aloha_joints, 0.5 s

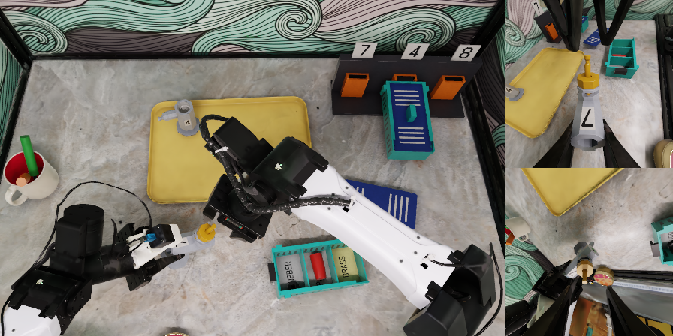R joints 48 108 102 -67 -22 75, 231 52 196, -8 45 -89, -40 -83 -38, 49. L joints -14 52 26 -21 39 42, 209 140 133, 36 -74 -57, -93 -36 -11, 36. Camera 3 2 901, 43 -1 -90, 0 -100 0
[-0.243, 0.910, 0.451, -0.363, 0.681, 0.729, 0.38, 0.844, 1.885, 1.778, -1.164, -0.381, 1.305, 0.53]

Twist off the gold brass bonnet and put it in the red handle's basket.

[-0.243, 0.910, 0.451, -0.363, 0.681, 0.729, 0.00, 0.845, 1.891, 1.769, -1.136, -0.391, 1.303, 0.53]
